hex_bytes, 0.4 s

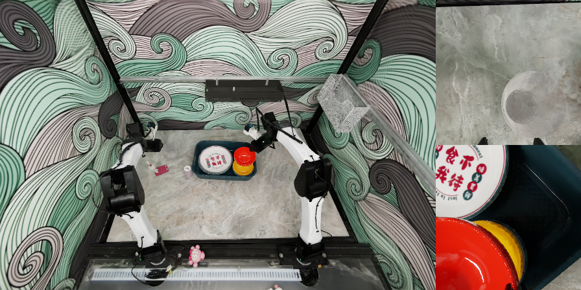R 179 730 586, -42 88 21, 71 16 69, 5. L -323 733 618, 16 75 64, 99 -11 -13, 35. Camera 884, 0 76 65, 100 0 0

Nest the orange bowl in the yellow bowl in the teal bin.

800800800800800800FFF7997C78697F88047FA9C3
